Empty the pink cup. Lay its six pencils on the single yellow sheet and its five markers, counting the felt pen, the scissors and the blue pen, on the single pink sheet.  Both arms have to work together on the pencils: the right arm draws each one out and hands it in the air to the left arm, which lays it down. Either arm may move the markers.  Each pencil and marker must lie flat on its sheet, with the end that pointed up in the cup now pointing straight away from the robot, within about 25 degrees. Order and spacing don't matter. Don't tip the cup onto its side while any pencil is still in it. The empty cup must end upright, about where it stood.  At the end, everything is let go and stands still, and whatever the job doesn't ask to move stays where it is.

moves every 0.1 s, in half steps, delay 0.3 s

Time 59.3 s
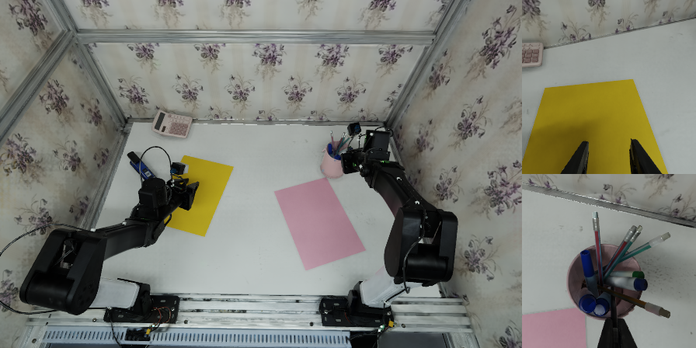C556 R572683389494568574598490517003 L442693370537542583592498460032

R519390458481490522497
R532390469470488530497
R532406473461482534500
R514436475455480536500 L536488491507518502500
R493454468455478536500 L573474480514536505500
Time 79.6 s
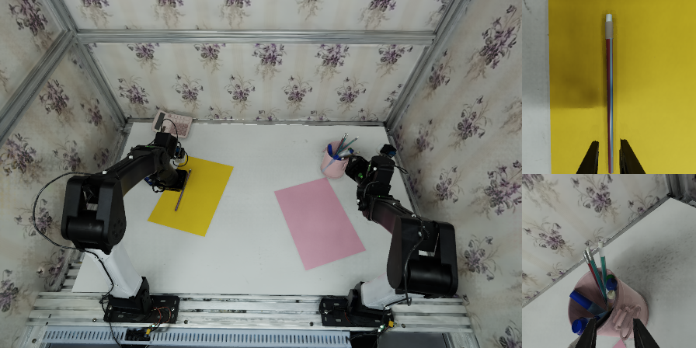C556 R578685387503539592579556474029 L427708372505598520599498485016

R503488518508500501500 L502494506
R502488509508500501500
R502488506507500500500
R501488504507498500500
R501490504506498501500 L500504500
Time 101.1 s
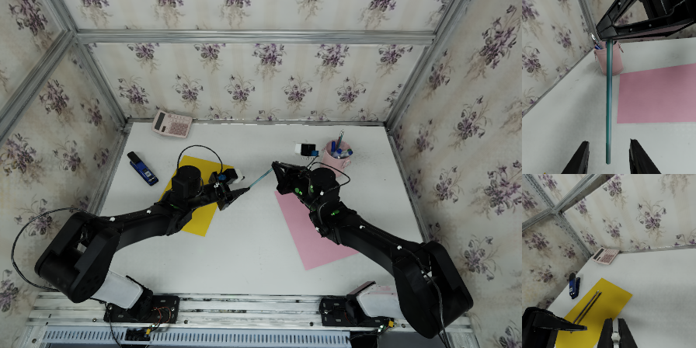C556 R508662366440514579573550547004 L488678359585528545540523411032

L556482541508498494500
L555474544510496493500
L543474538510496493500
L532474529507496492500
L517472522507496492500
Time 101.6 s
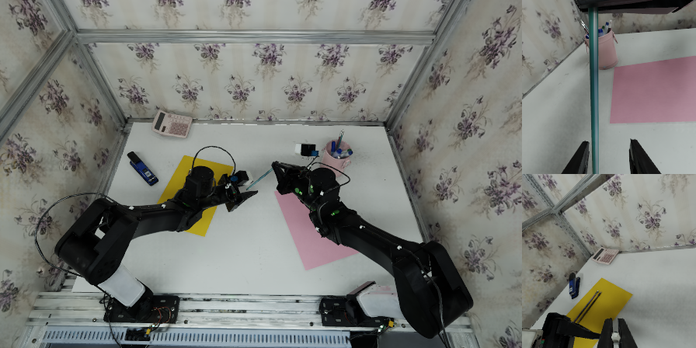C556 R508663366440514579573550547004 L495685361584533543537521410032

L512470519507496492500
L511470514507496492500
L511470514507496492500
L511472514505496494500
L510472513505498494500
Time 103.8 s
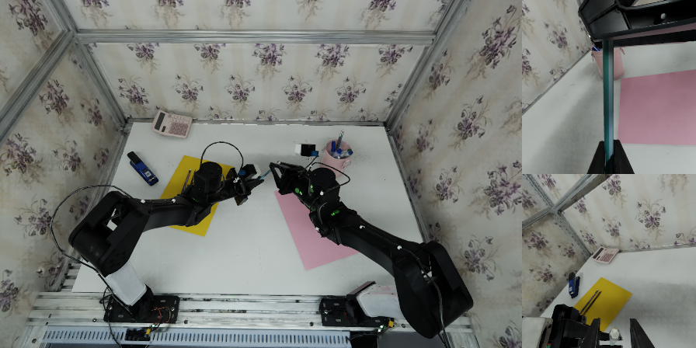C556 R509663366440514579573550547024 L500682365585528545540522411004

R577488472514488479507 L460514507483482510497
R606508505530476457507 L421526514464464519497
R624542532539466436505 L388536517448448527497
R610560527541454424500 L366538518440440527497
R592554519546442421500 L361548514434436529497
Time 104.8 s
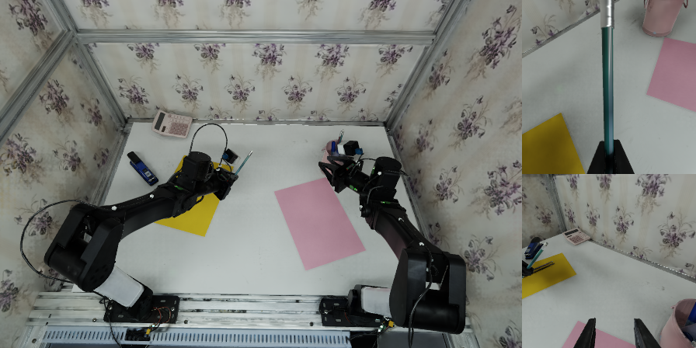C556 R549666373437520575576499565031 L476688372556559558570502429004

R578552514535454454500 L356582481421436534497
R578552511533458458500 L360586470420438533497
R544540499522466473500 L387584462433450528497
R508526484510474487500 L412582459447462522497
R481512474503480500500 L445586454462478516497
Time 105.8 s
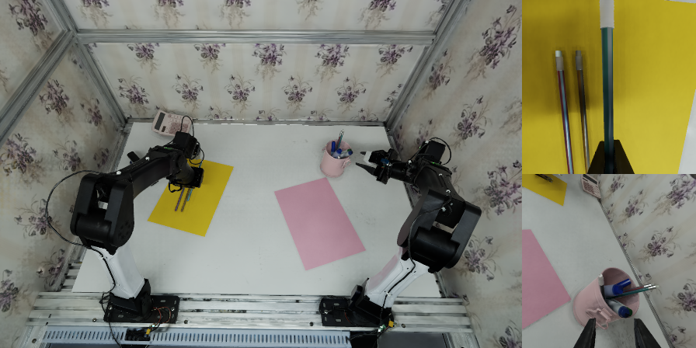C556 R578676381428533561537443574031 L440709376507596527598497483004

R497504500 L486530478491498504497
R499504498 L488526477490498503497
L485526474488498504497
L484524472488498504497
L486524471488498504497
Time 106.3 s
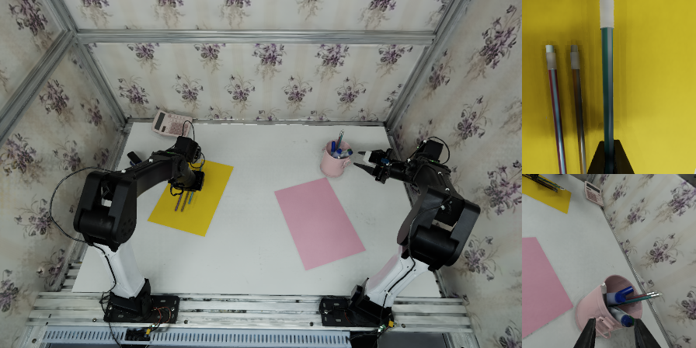C556 R576675381425530558536444575031 L440713377507596528599497483004

L486522475488498504497
L491514482492498503497
L494508489
L497502492
L498498497
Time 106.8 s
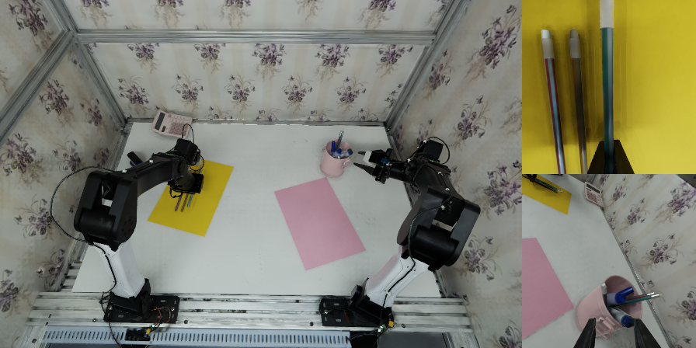C556 R576675381425530558536444575031 L439715374506597525599498484004

hold
hold
hold
hold
hold
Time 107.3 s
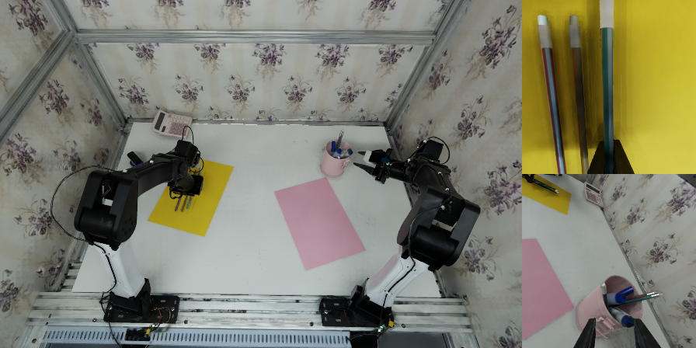C556 R576675381425530558536445575031 L438716373505597523599499485004

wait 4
R495512504502500499505 L501496502500500500514
R488522507505500496505 L501496502500500500513
R483530510506500495496 L501494502500502500510
R482530516508502494494 L501492502
R480520527508502494500 L502476503
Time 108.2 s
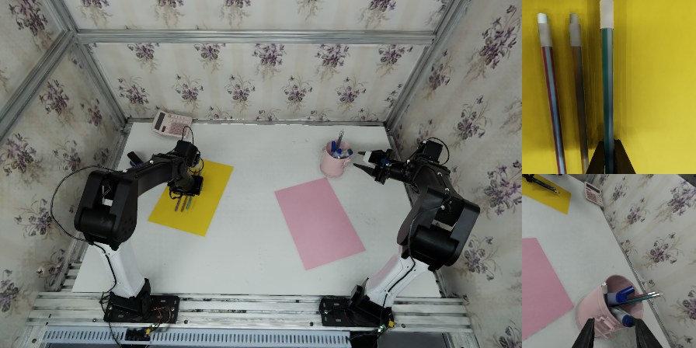C556 R575676381425530558536445575034 L438716373505597523599499485010

R478514534505504494500 L502460506
R470510543505504494500 L503432508
R465512546505504496500 L504408512506500498500
R471512542503504498500 L503420510506500498500
R479510538503506498500 L502446506
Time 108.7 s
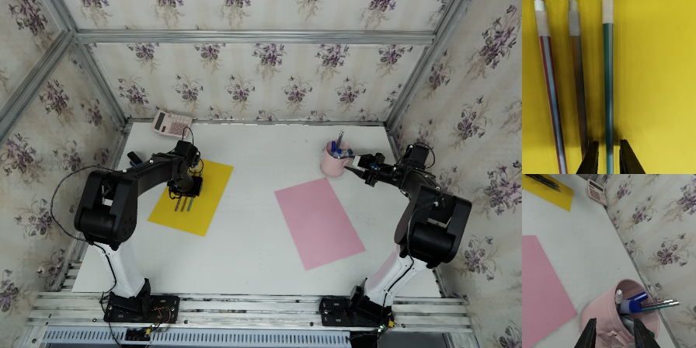C556 R569682383424530558535443575030 L438716372504598520599499485016

R492502529505506496500 L500476500
R497498522505506496500 L500490497
R502496516505504496500 L502488503
R504498512 L502488506
R503500508 L503488508
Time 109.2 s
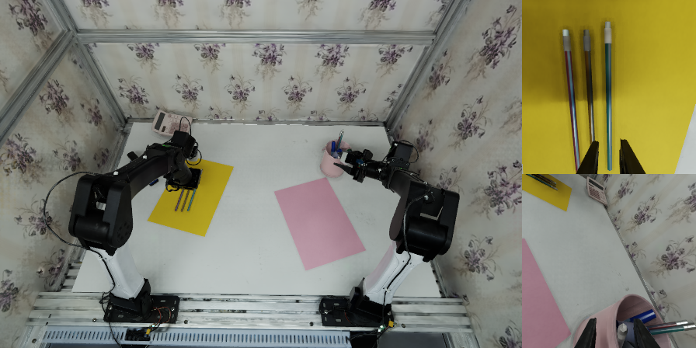C556 R563685389424530558535443575030 L438706373504598521599499485016

R503500508 L503488508
R503498508 L503490508
R503498508 L502492503
R502498506 L501496502
R501498504
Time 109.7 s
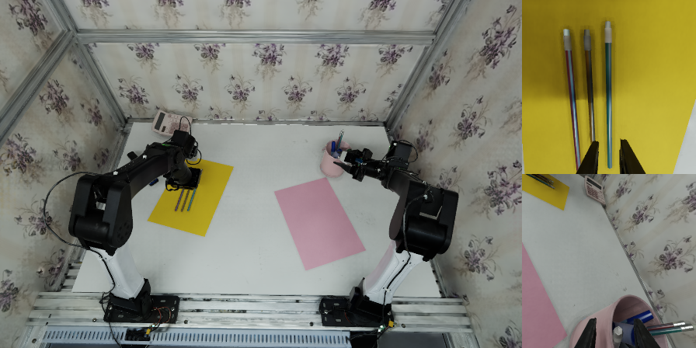C556 R563685389425530559535442574030 L438706373504598521599499485016

R501498504
R501496502
hold
hold
hold
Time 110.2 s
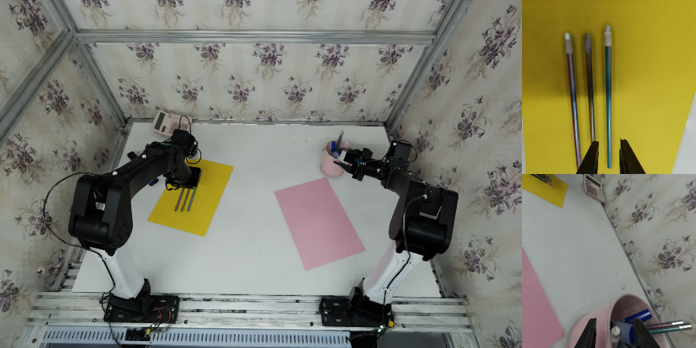C556 R563685390425530560535442573030 L438705373505597522599499485016

hold
hold
R501496502500500500470
R501496502500500500470
R500496500500500500488
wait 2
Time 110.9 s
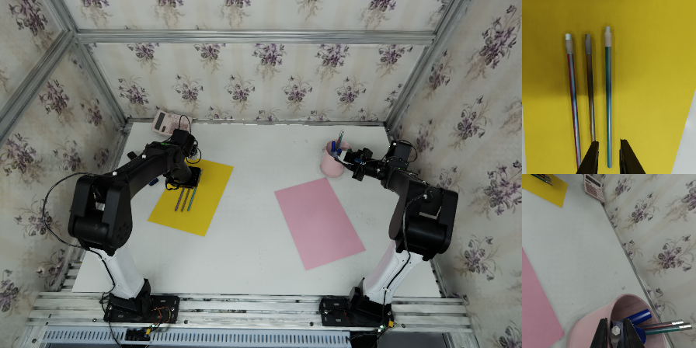C556 R563685390426530560535442573008 L438705373505597522599499485016

hold
hold
hold
hold
R496484495
R493472490
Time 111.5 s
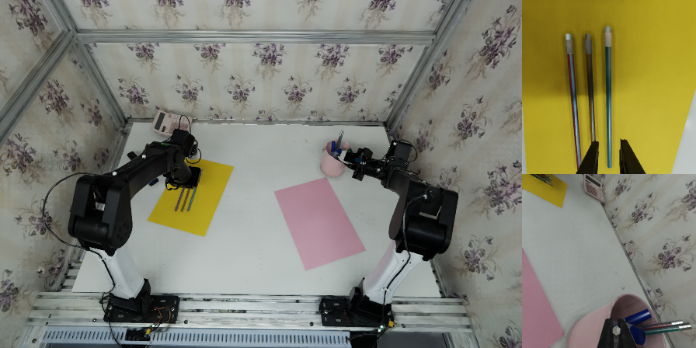C556 R563685390426530559535442573004 L438705373505597522599499485016

R488456481
R484440475
R478424464
R475420456
R473414448497500502497 L525486494515516494516
R474412442494502505497 L549474486530530487516
R480408447485504514497 L571460482543542480510
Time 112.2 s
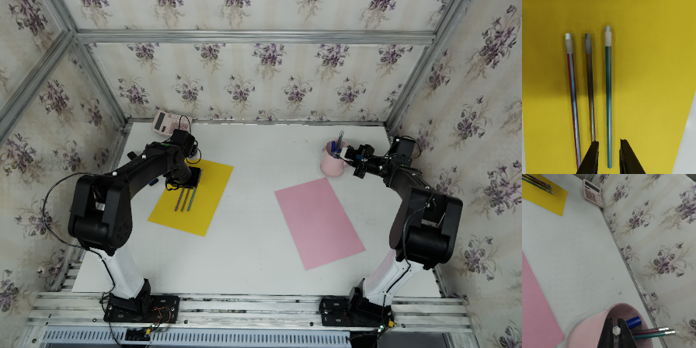C556 R561676387426530560535441573004 L438705373505597522599499485016

R490400457481504522497 L592448493552550476500
R508402484470508537497 L600444503556554475500
R520408503463508550497 L600448503556556475500
R515436506461508554497 L598448501556556475500
R508464507461506552497 L601444502556556475500
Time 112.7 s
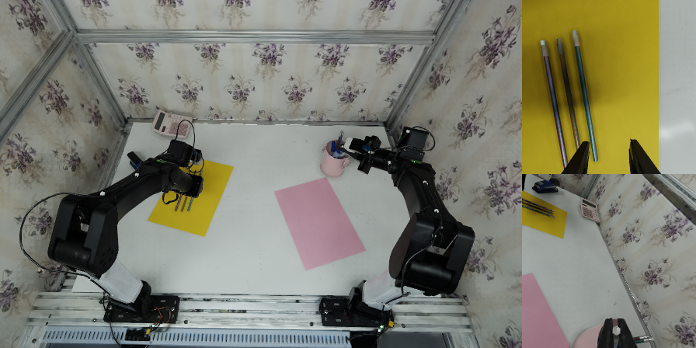C556 R558659380426529560538443573004 L444702368515593535596496471031

R494490505463504548497 L603440500558556474500
R488494507468504544497 L604436499560556473500
R474500502471504544497 L604432495561556472500
R459504498472504543497 L605428494561558472500
R420512480475506544497 L604424492563558470500
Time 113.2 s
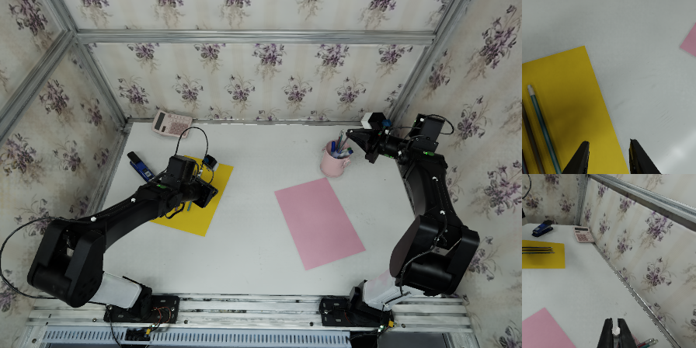C556 R560645382423519561556473578004 L460695364543574552580497440031

R389510466481508542497 L603422488563558470500
R369508456484512539497 L602424483563558470500
R371502462489516538497 L603428478563558470500
R382504469488522541497 L578450484547544480500
R386510471488524541497 L550466490532530486500
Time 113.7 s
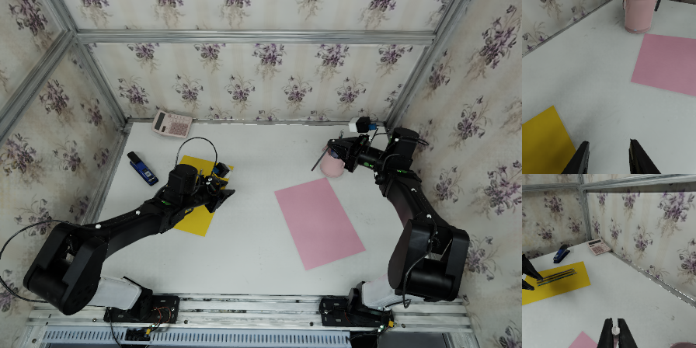C556 R545654377420514558560509580004 L476686361569548554558508419031

R387510472488526544497 L528476494520518493500
R388506474488528544497 L520486497512512496500
R437490492496526535497 L516496498508508497500
R486484511502526523497 L514498499506508498500
R524478522506524515497 L513500498504506499500
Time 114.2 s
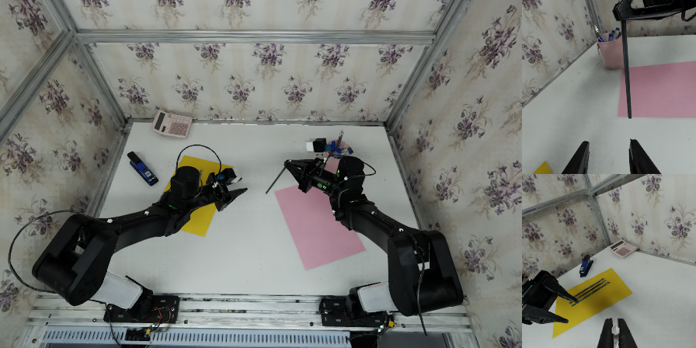C556 R514663366419508558557535575004 L486679359583530547543521412031

R525480516510518510497 L510502497
R519488508508512507497 L507498500
R515492504508508504497
R511494502507506502497
R506494501506502501497 L500496503
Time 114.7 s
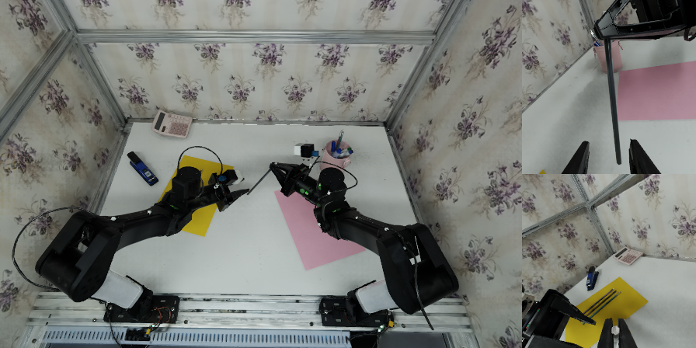C556 R507663366423501564559543569004 L487679358585528545540523411031

R503496500 L500496503
L500496503
L500496503
R498504497
R498504497
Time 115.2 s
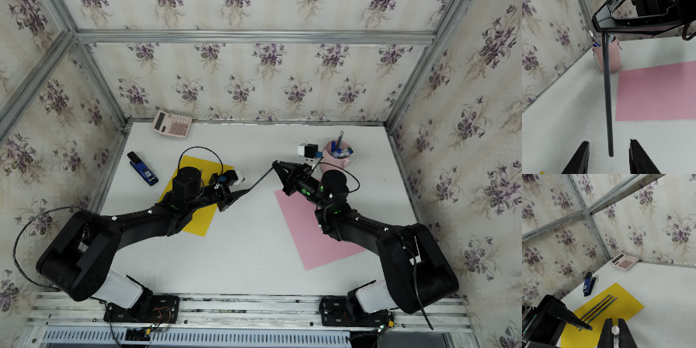C556 R509662366426498567560542568004 L488679358585528545540523411031

R498504497
R499504498
R499504498
R499504498
R499504498
R499504498 L511506504
L522508509
L537514520
L546518525
L548514531
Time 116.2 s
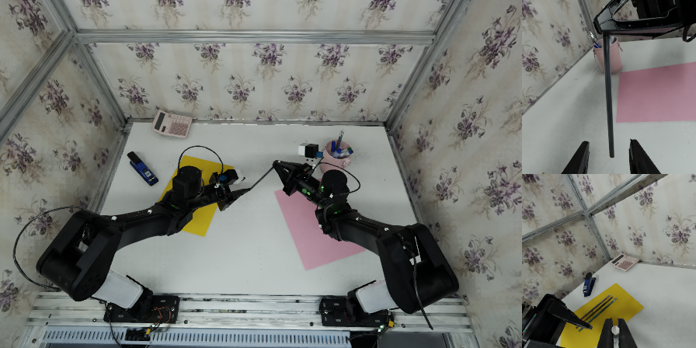C556 R509662366426498567560542568004 L488679359585528545539523411031

L547510532
L535504526502494496500
L526500521502494496500
L512498513502496496500
L506496508502496496500
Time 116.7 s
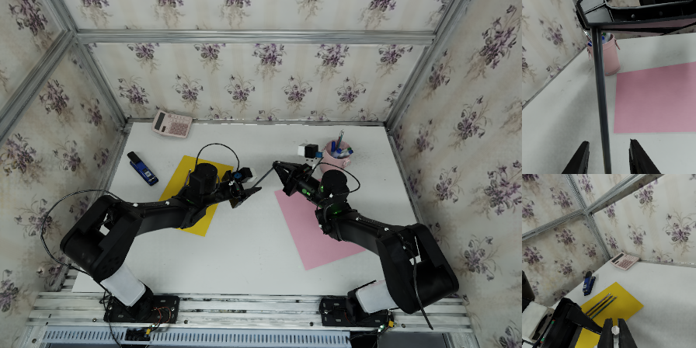C556 R509662366426499567560542568004 L497683363585530543537523410031

L502498506
L502498506
L501500504
L501500504
hold
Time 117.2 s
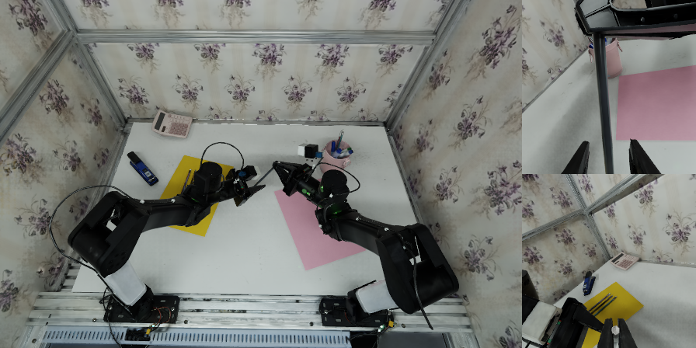C556 R509662366426499567560542568004 L500683364585529544538523411031

hold
hold
hold
L500502497500500500468
L500504497500500500468
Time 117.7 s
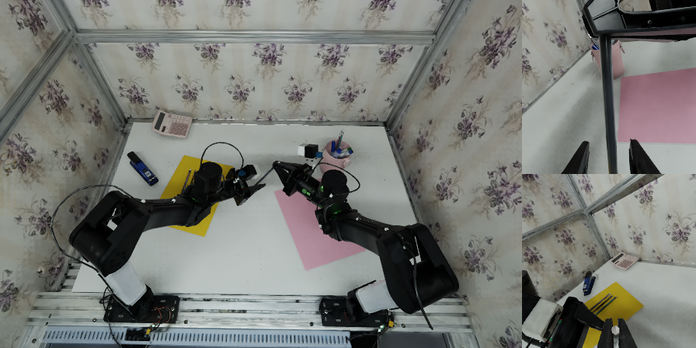C556 R509662366426499567560542568004 L500683365585528545540523411031

L499504498500500500486
L497504500
L497504500
L497504500
L497504500
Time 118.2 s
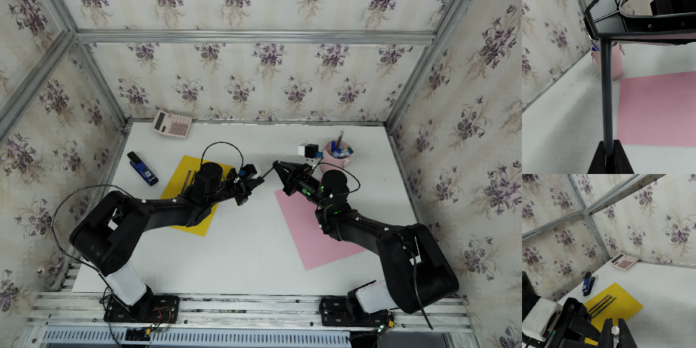C556 R509662366426498567560542568004 L500682365585527545541521411004

L497504500
L497504500
L497504500
L499504498
L499504498
L499504498
L499504498
L499504498
R500500500498500501522 L499504498
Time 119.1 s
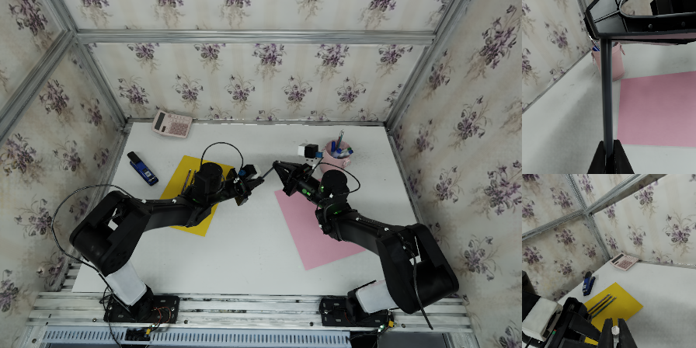C556 R509662366426498567560541568004 L500682365585527546541522411004

R500500500498502501522 L499504498
R504498499498502501516 L500502497
R508496497 L503498500492500496497
R529488478 L503498500489500496497
R547478460 L503498500489500496497
R580482490492508483500 L468510507472480503497
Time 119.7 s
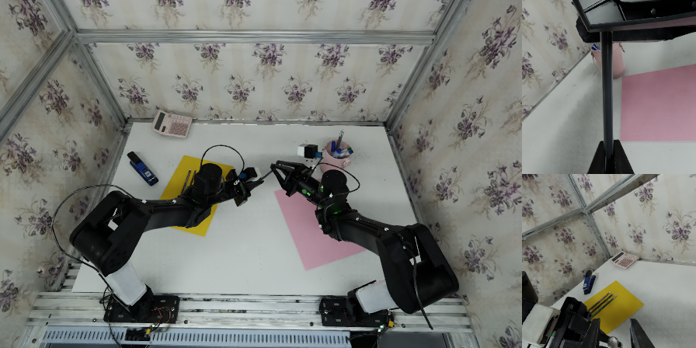C556 R509663366425500567560543568024 L500683365584528546539528412004

R599494528478512464500 L432520513457462512497
R610516560463514448500 L400526520446446521497
R609536566453512438500 L381520524444436525497
R608556557445510434516 L374526525440432527497
R607576550438510431516 L374532522437430530497
